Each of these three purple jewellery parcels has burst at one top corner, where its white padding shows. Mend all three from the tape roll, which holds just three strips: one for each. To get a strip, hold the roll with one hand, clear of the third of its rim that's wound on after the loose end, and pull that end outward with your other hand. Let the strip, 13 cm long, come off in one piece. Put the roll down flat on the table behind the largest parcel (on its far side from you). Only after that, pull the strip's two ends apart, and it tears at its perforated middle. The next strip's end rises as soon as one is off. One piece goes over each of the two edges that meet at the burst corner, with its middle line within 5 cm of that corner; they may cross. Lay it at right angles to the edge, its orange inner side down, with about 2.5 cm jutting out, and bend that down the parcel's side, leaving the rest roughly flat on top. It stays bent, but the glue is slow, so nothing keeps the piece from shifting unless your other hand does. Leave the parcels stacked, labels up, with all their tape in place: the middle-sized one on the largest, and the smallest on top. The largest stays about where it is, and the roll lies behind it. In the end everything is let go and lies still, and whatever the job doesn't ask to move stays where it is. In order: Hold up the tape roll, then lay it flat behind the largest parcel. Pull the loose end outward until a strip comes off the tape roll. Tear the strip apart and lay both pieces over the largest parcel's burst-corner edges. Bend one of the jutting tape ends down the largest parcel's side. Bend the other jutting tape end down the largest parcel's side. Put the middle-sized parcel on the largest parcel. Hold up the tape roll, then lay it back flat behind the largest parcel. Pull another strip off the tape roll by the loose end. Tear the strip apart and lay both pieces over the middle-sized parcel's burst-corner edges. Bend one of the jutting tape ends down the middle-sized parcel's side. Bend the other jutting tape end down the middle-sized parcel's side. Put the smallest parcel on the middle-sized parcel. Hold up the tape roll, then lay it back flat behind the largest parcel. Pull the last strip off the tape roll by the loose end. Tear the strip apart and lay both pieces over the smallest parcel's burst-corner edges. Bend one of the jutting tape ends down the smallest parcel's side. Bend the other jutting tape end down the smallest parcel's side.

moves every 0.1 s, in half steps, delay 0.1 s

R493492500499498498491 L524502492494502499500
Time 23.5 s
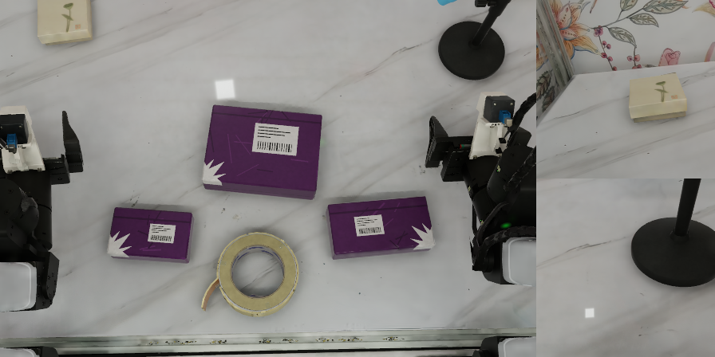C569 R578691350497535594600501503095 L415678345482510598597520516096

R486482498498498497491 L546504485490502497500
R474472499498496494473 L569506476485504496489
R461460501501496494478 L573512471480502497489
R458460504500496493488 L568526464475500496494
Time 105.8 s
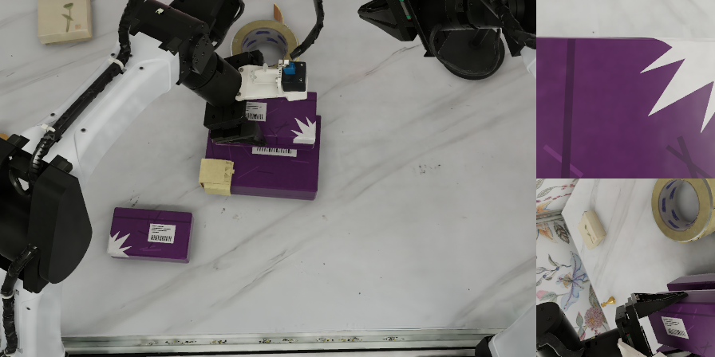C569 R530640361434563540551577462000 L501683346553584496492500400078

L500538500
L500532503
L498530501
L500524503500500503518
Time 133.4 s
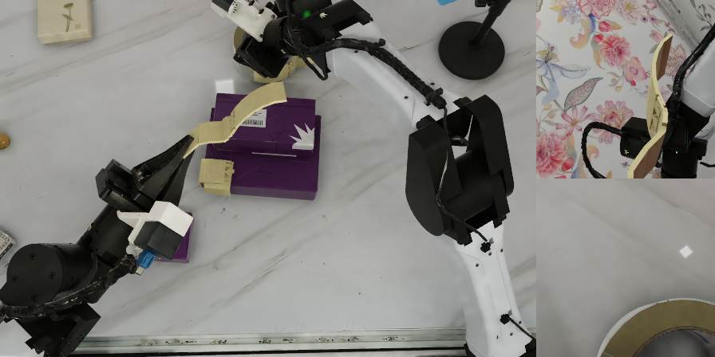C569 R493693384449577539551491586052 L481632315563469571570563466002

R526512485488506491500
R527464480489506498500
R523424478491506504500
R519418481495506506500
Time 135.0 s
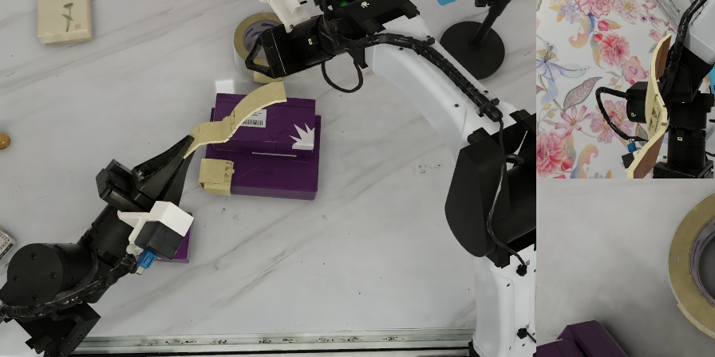C569 R499679368437575521572546552048 L481633315563469571570563466002

R515422456459520538500
R515422454457518539500
R517416453458516541495
R520412450458516541495
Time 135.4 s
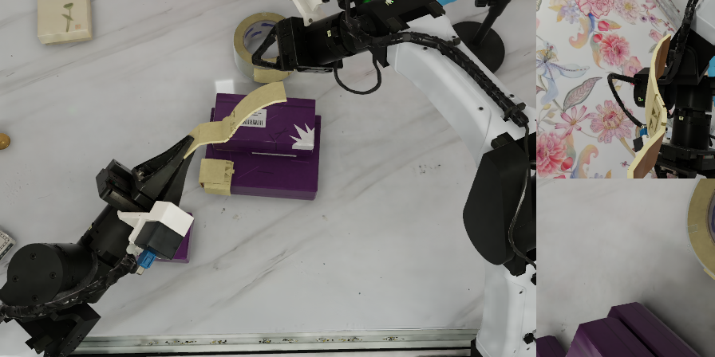C569 R502673364428568515568566532047 L482633315563469571570563466002

R522402449459516543495
R524390448462514543500
R521382445464514542500
R520376443468512541500
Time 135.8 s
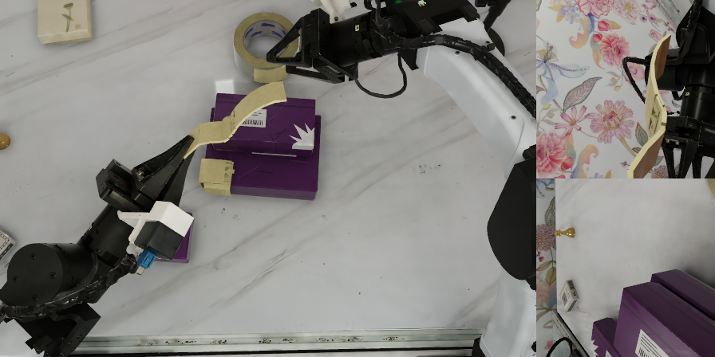C569 R506665358419558510559580509041 L482633315563469571570563466002

R515390446475510533500
R513392443475510531500
R512396439476510528500
R515396436476510528500
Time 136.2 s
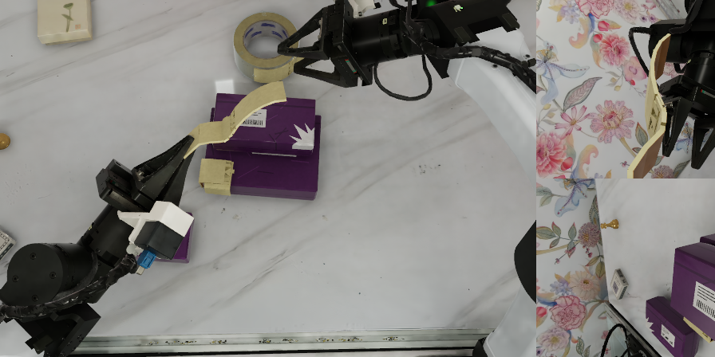C569 R508652351413548509547588492041 L482633315563469571570563466002

R514396432476510528495
R514396428475510526495
R513400423475508526500
R510422443483506520500
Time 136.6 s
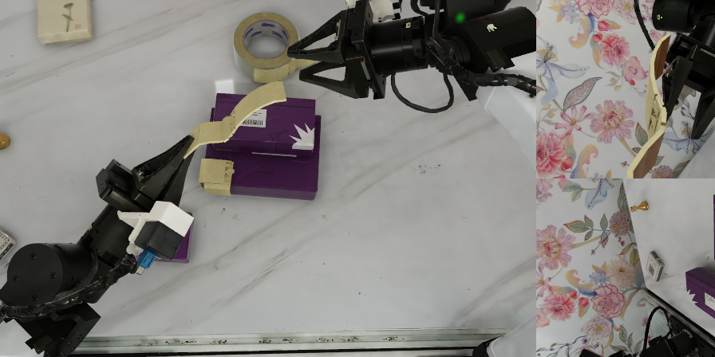C569 R510641342409541509538590476037 L482633315563469571570563466002

R509428438481504519500
R510432436479504518500
R510434430476504518500
R508436434483502517500
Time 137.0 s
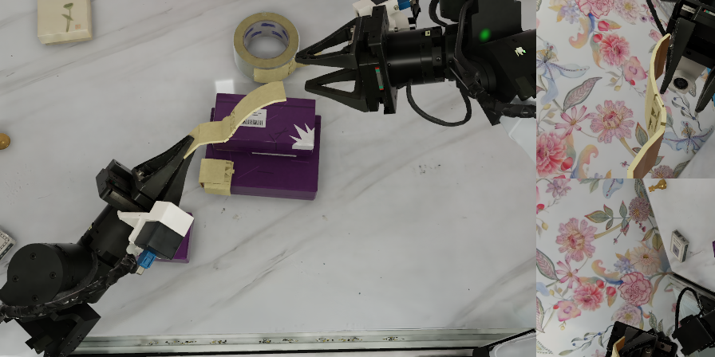C569 R511633334407536509530588464037 L482633315563469571570563466002

R506440441486502515500
R506452448488500514500
R505458456490500513500
R505462459491498512500
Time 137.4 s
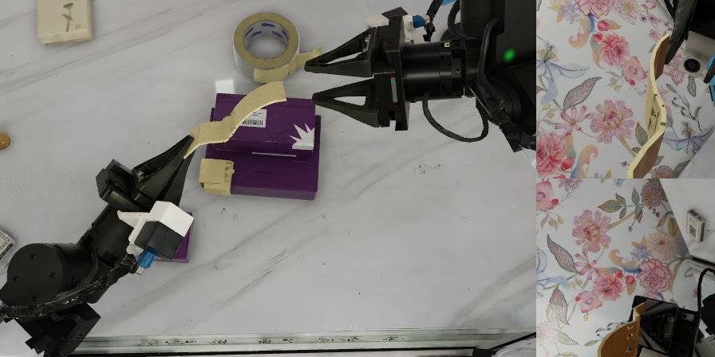C569 R513627328406532510524586454037 L482633315563469571570563466002

R504464462496498511500
R503464463497498510500
R503466463499498508500
R502466466500496510500
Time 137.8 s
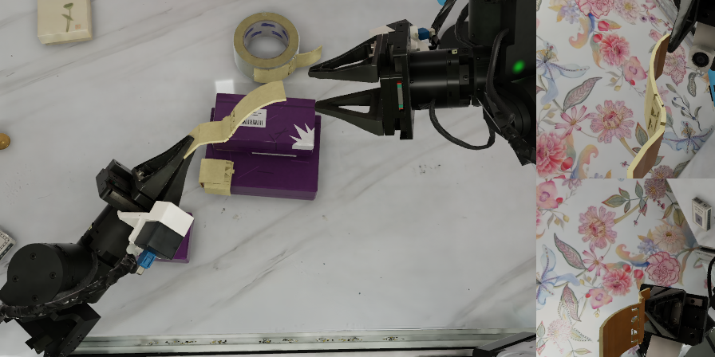C569 R513625325405530510521583449037 L482633315563469571570563466002

R501468467502496509500
R500472470502496509500
R500474473505494506500
R499474476505494506500
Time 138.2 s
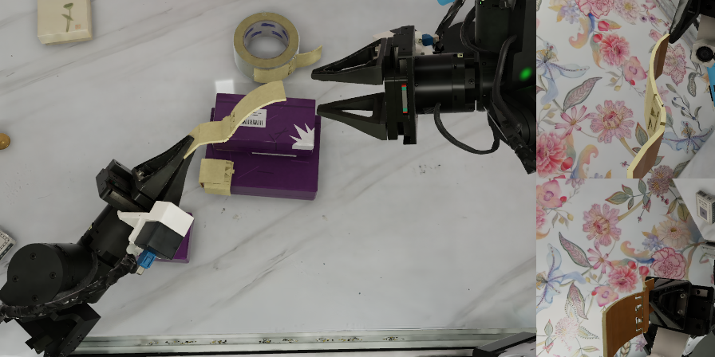C569 R514624323405529510519582446037 L482633315563469571570563466002

R498476477506494505500
R499476478506494505500
R499476478506494505500
R500478480506494505500
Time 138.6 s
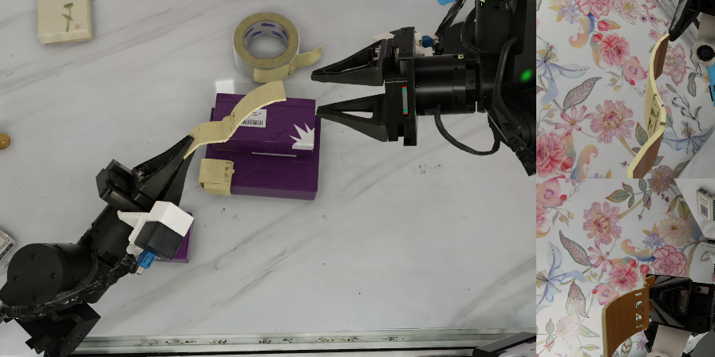C569 R513623322405528509519582446037 L482633315563469571570563466002

R499484486505496504500
R500492493
hold
hold
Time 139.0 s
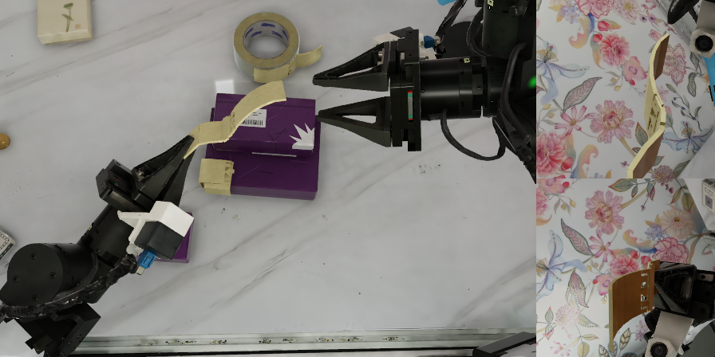C569 R513620320404526508518584448037 L482633315563469571570563466002

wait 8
R489498506502498496500
R482494509501498492500
R468496511502498489500
R464500515502500489500
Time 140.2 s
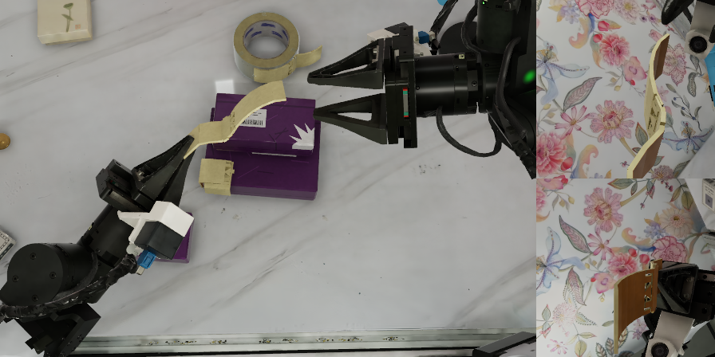C569 R511619320404527506520584450037 L482633315563469571570563466002

R476508511500502490500
R478512511498504491500
R481512511498504494500
R477508509
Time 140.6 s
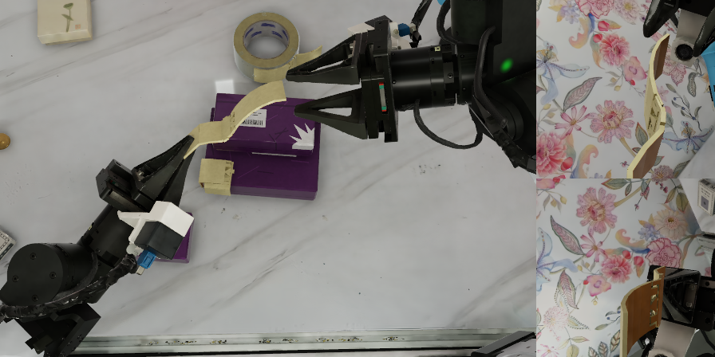C569 R506620321405530504524584451037 L482633315563469571570563466002

R478506511
R480504513499506498500
R481504514499506498500
R481506514499506498500
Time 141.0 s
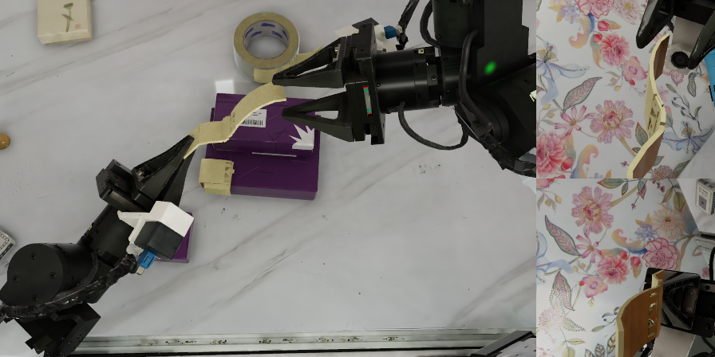C569 R504621320405530504525584452037 L482633315563469571570563466002

R484510515499506498500
R488510514499506498500
R492510513496506498500
R496512511496506498500
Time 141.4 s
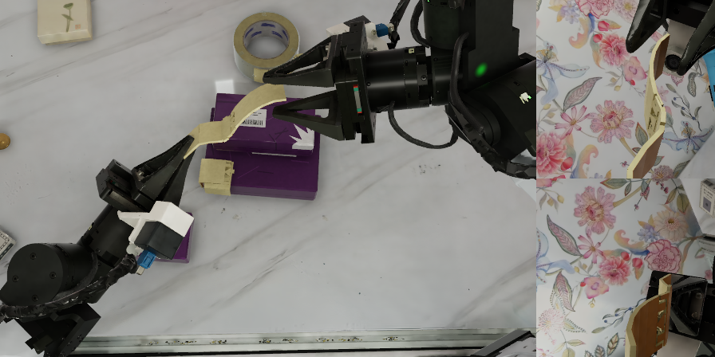C569 R502621321405530505524585453037 L482633315563469571570563466002

R497510510495506496500
R497512510495504496500
R496510508495504496500
R498508507
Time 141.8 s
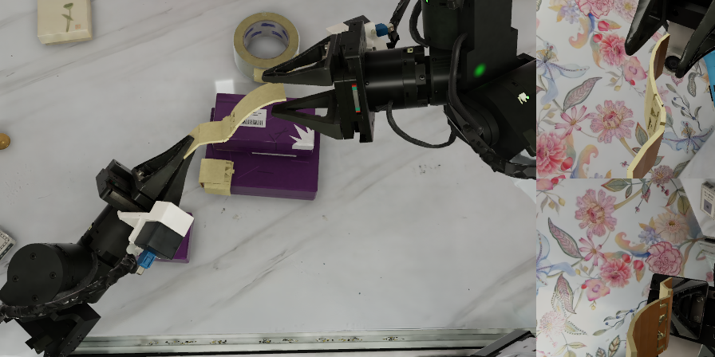C569 R501621321405530506524584452037 L482633315563469571570563466002

R498504504
hold
hold
hold
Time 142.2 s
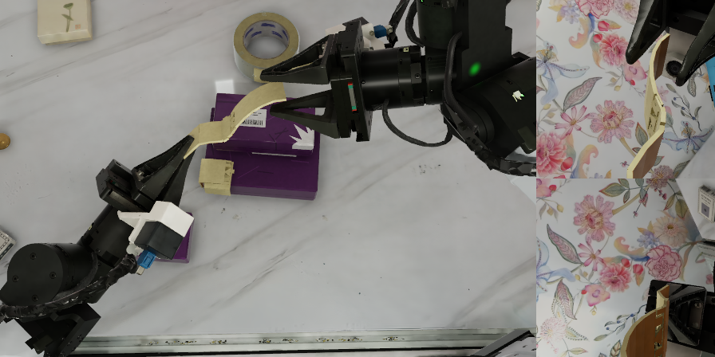C569 R501622322405531506524583450037 L482633315563469571570563466002

hold
hold
hold
hold
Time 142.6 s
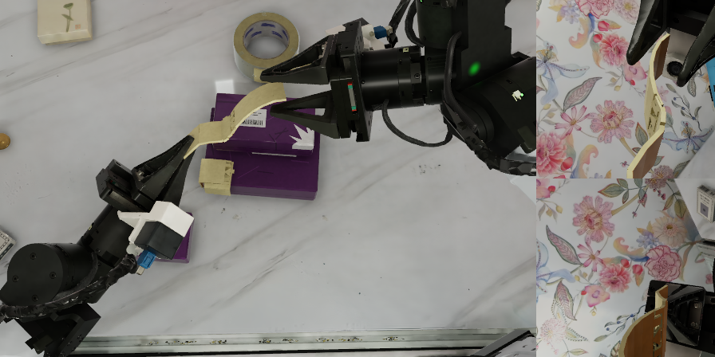C569 R501622322405532506524583450037 L482633315563469571570563466002

hold
hold
hold
R500500500501500502464
R500500500501500502464
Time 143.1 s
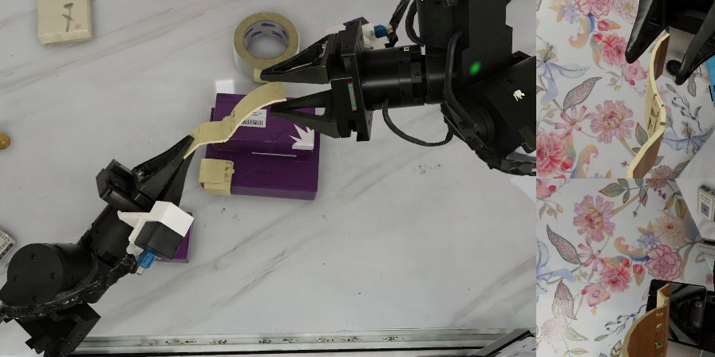C569 R501622322405532506524583450026 L482633315563469571570563466002

R503508498504496499486 L499506496502500509499
R506518495506492498500 L498512494505500516500
R509532488512482496500 L498524484507500532500
R513546483516476495500 L503536478508500544499
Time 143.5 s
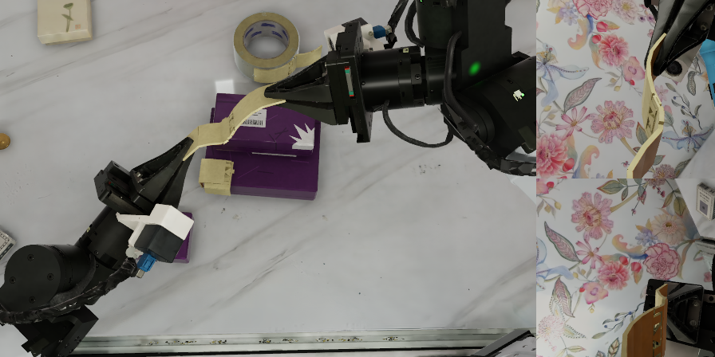C569 R501622321405532505526584452001 L481633314564470571567566467002

R512560479520472493500 L509546471506502552500
R516566478522472493500 L513554470506504558499
R517568480524472492500 L516560471506504562499
R520566480525472494500 L516556471505502564499
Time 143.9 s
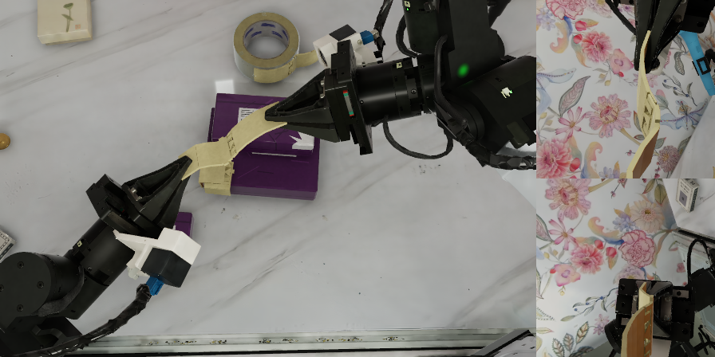C569 R501628317406534494534587463001 L481637309569481570552580470002

R519564479527472493500 L513550470505500564499
R518564477528472494500 L509544471505498561499
R517564475530474493500 L507540472505496561500
R515566476531474492500 L504540472505496561499
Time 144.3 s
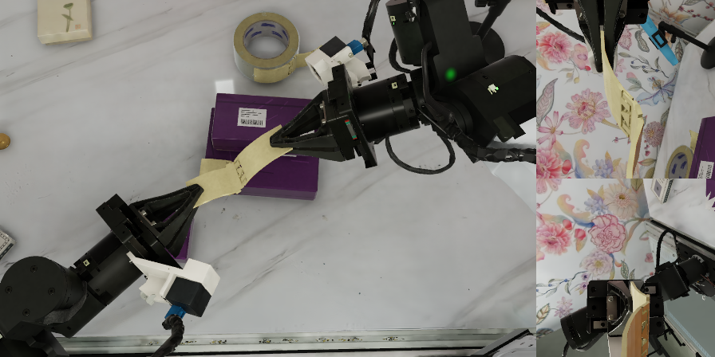C569 R503636313409538486540589479001 L483644304573500569526592472002

R516562481532478493500 L503536473504494556499
R515560484532480493500 L497534475505494554499
R512548493524486495500 L494522485503494538499
R518532504519492496500 L487512490503496525499
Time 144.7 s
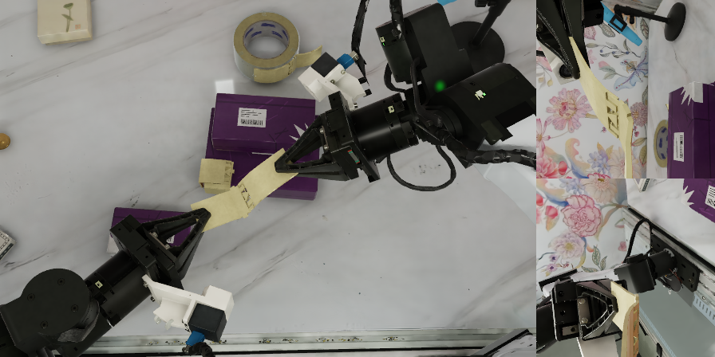C569 R504643309412542480544590494001 L484649299569518570501596474002

R524522515515498496500 L482508493502496516500
R529518519509500496500 L478506494501496512500
R533512521508502497500 L475508493500496510499
R531506525506504498500 L478514497497496510500
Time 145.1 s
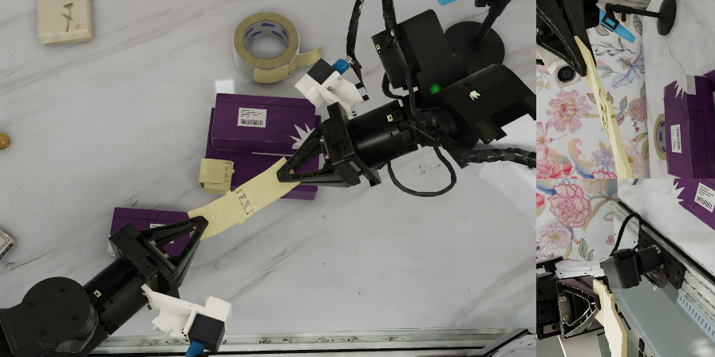C569 R505646307413544476545589501001 L483649297569520569496597476002

R535502531506508498500 L474518499496494511499
R535500531506508498500 L473520500496494511499
R524502512 L479512498498494507499
R518504504 L482506499501496504499
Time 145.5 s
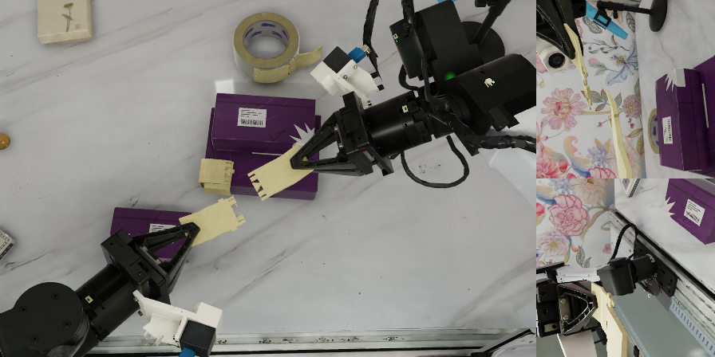C569 R509646312413545481545589503001 L480651295568523569493596475002

R517504503 L483506500
R515502504 L485504504
R513502500 L492506503
R510500500 L495508504
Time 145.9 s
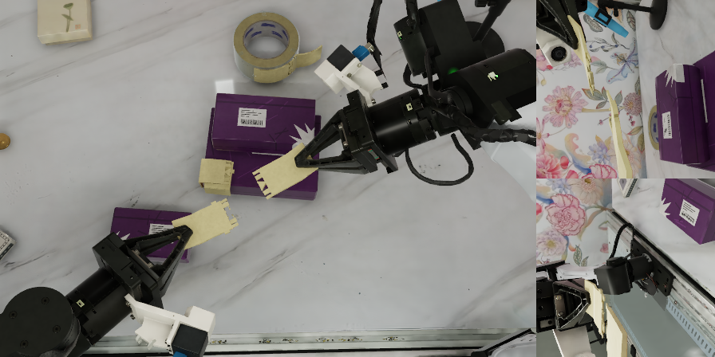C569 R510646312413545481546589504001 L479651295568523570493597475002

R509500498 L495506506
R507500500 L493506508
R508500501 L496504505
R506500501 L496504505
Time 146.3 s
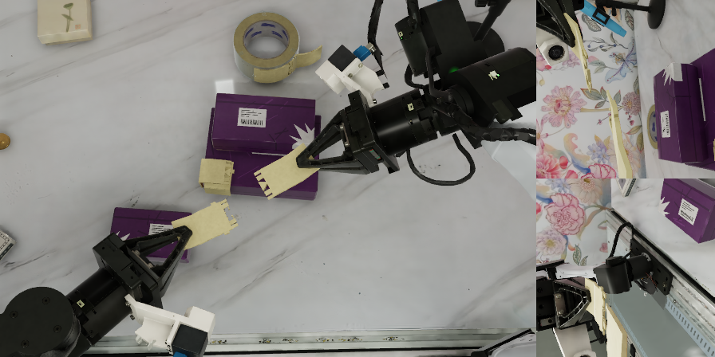C569 R511646312413546481546589503001 L479651295568523570493597475002

L498502504
hold
hold
hold
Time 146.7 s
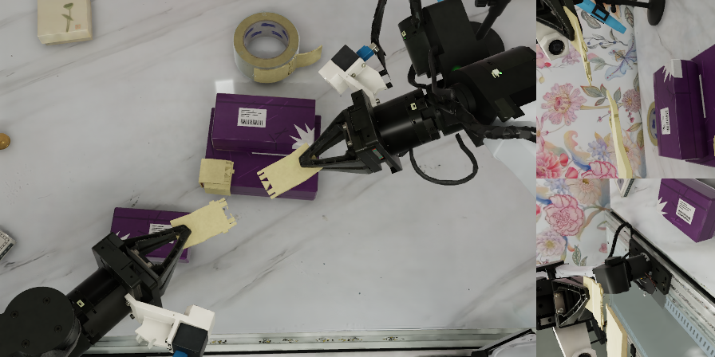C569 R511646312413546481546589503001 L478651295567524570492597475002

hold
hold
hold
hold
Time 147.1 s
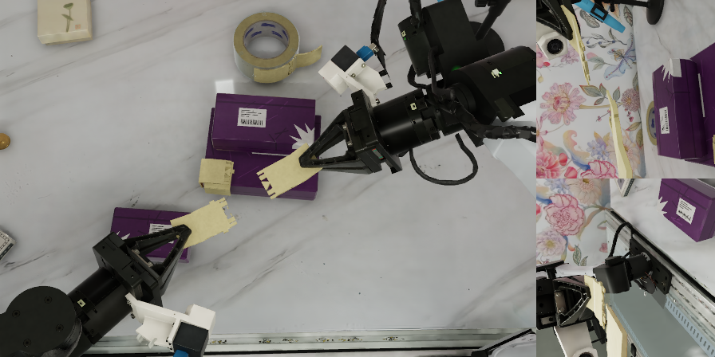C569 R511646312413546481546589503001 L478651295567524571492596475002

hold
hold
hold
R513512518503508500500 L499500506497494502499
R523524535504516502500 L498498514496488505499
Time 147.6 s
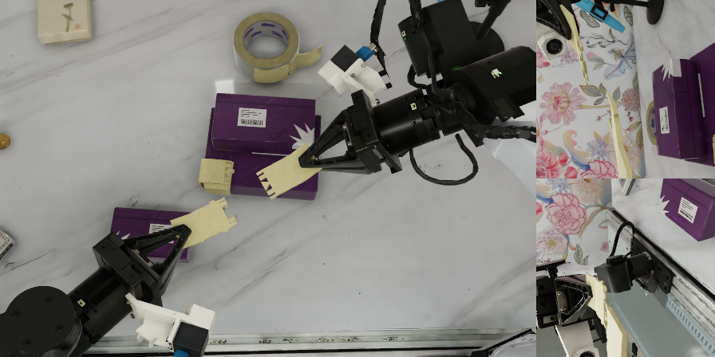C569 R511646312413545481545589502001 L478652295566524571492596475002

R538538554505526504500 L497498522493480508499
R544544559505530504500 L494486529492474506500
R545538564509532506500 L494474532491470502499
R529516546514524505500 L494474522493476498499
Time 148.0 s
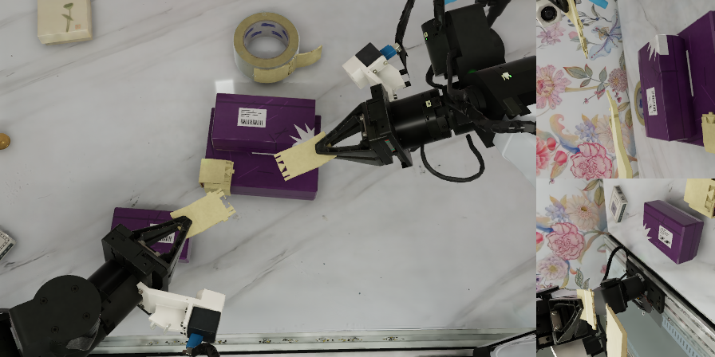C569 R517653320411544492545589495002 L478655300557532576486594470002

R531516545515524506500 L498478521494476499499
R534520549515526506500 L501482522494474502500
R548530562513532508500 L505482526492470503499
R535518547511524504500 L503482520496476501500
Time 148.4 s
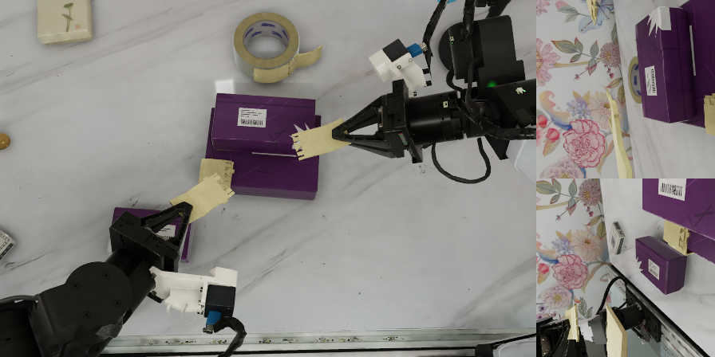C569 R523658328409542505542591492002 L478654304545538581485593465002

R536516545515524506500 L505486521496474501499
R541520549515528506500 L515488524494472502499
R551528552513532508500 L522484526494470502499
R550522550513532508500 L539494533494464505499
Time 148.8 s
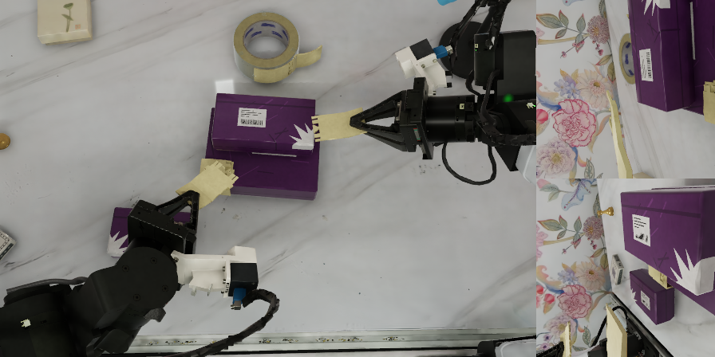C569 R530664335410539518538592488002 L480655308532543584484590460002

R545512547518530507500 L547508537493460510499
R532504536516524505500 L540498527496466505499
R519496526515516504500 L541500529498464501499
R509488518513510500500 L543504528500464503499
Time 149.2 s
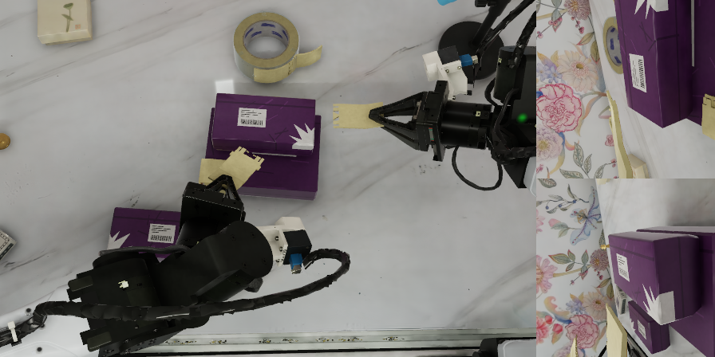C569 R537669340411535531532594486002 L489660314514550585483586452002

R505488514512508499500 L553506531500464503499
R505494506509506498500 L554518532502462506499
R506496505506506498500 L548520534503460508499
R505498504505506496500 L544516532505462506499
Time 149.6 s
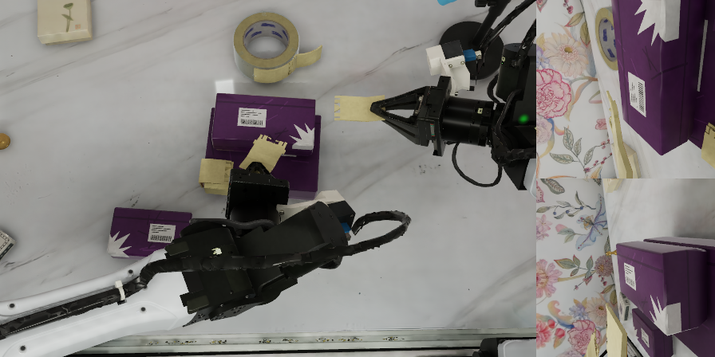C569 R537667342412533533531594489002 L499664321497552585488584448002

R504498502503506498500 L537516533509464506499
R504496502 L521512529512466509499
L515506526512468509499
L510504520512472509499
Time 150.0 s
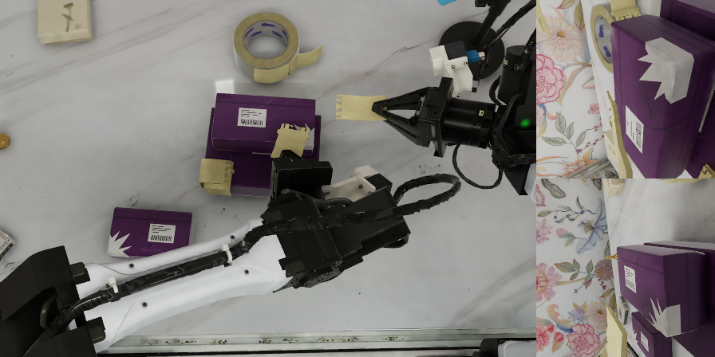C569 R538667342412533535531594489002 L509669327482551584494585448002

L496496511509480508499
L489498508509484508499
L489498508509488508499
L496500511510488507500
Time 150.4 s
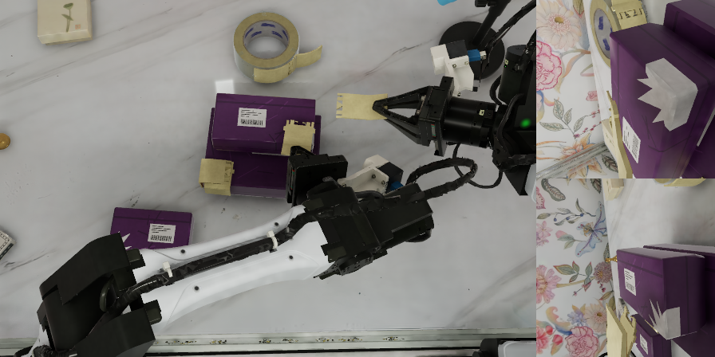C569 R538667342413533536532594489002 L511671329474548583497586449002

L496504511509490508499
L497504510509490508499
L497502510509490508500
L495498506508492507499
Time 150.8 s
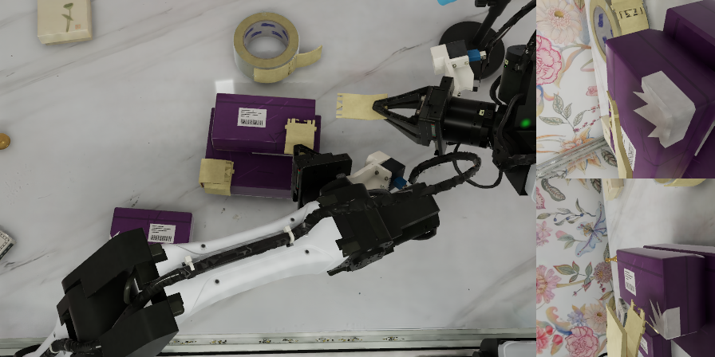C569 R538667342413533536532594489002 L512673330470546583498587451002

L491500504508494507499
L488496501506496508499
L490494503505496506499
L490494503505498506499
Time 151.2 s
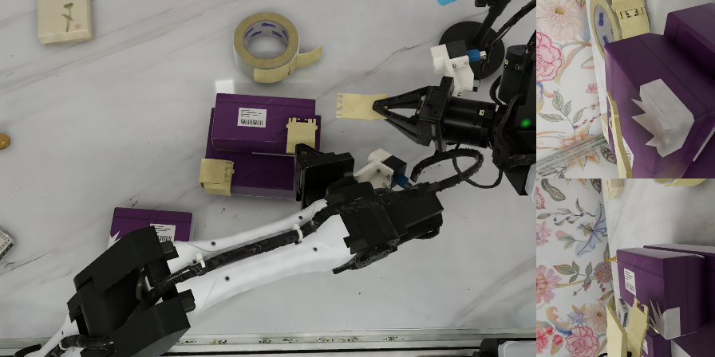C569 R538667342413533536532594489002 L513674331469546583499588452002

L491494502505498506499
L491494502505498506499
L490494500504498509499
L492496499503498508499
L494498499502498506499
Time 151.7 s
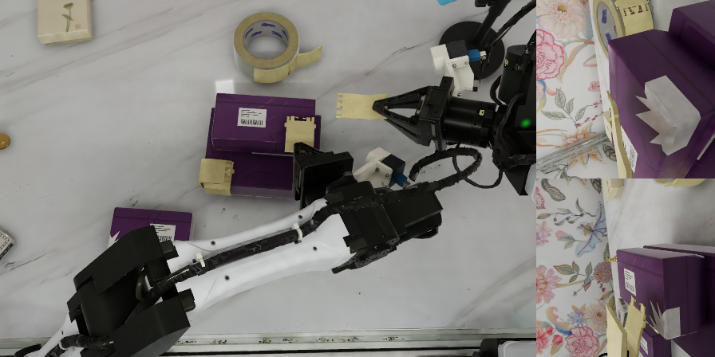C569 R538667342413533536532594489002 L512674331467544584498588453002

hold
hold
L503496500
hold
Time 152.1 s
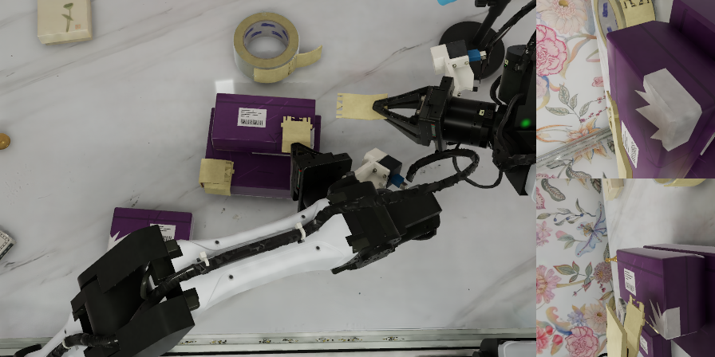C569 R538667342413533536532594489002 L511674331466543584496588453002

hold
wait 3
L501510504
L502518506500502497499
L502524509
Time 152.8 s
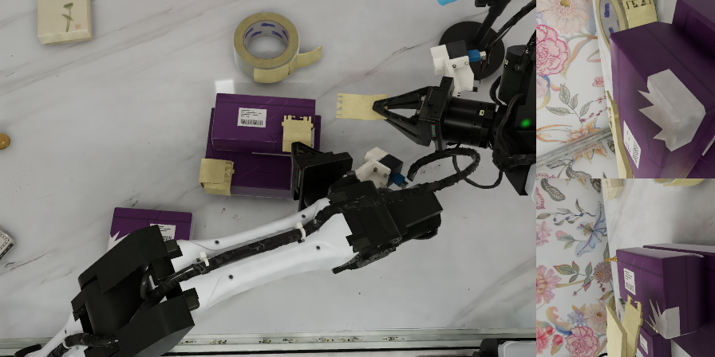C569 R538667342413533536532594489002 L511674331466543584497589454002

L500526510
L500522507
L501522504497502500499
L500528500
